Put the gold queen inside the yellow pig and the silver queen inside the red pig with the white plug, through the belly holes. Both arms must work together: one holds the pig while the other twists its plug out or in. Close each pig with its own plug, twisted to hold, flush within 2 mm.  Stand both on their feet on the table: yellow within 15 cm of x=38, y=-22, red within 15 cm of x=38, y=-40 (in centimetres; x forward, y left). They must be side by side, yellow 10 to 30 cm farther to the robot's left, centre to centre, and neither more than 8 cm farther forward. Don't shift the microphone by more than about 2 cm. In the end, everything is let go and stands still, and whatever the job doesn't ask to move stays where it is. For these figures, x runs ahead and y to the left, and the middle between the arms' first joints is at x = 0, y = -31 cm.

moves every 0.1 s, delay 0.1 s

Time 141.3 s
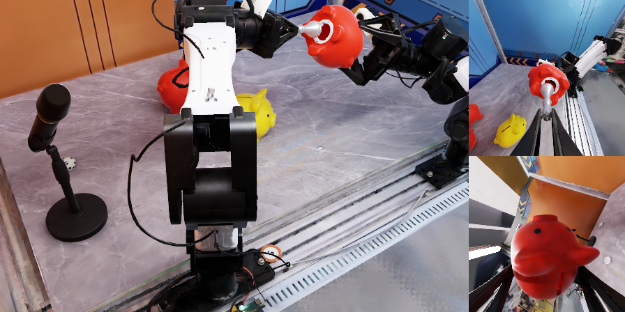C542 R554612459407466483463589526094 L527595445577529557561494421016

L502490499506502500504
L502491499505502500500
L502493498504502500490
L502494497503502499490
L502495497502502499504
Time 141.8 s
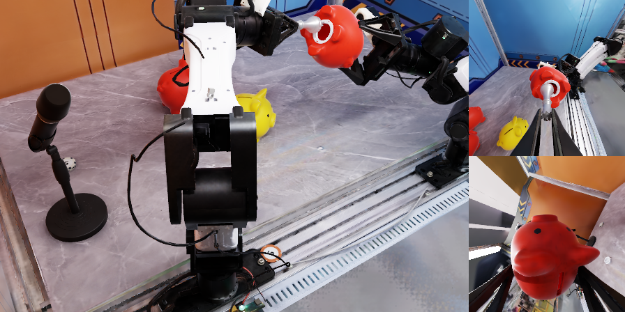C542 R554612459407466483463589526094 L527594445577527558560498420016

L502497497
L501498497500501500490
hold
L500500499500500500504
hold
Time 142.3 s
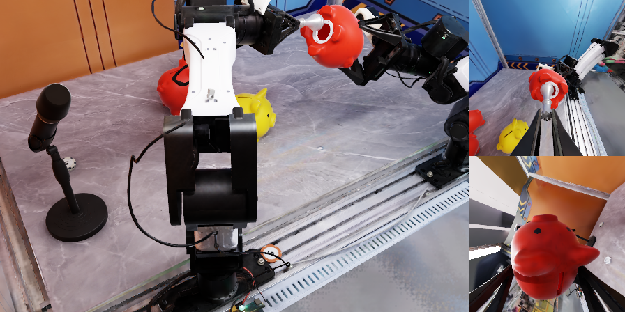C542 R554612459407466483463589526094 L527593445578526557559498420016

L502502499499499501490
L503504500498499502490
L504506500497498503504
L502508502497497504500
L500507504498496504490
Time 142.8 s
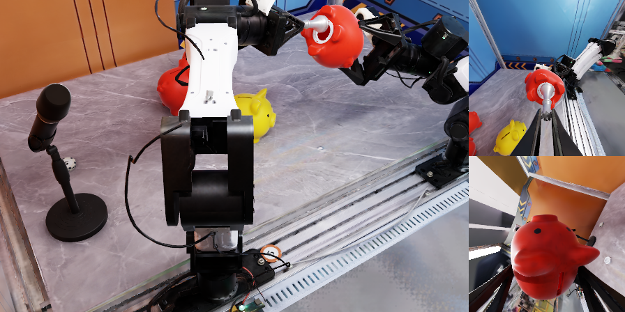C542 R554612459407466483463589526094 L530594443579527555558498418016

L498505504499496503490
L497504505499496503504
L497504504499496502500
L497504504499497502490
L497504504499497502490
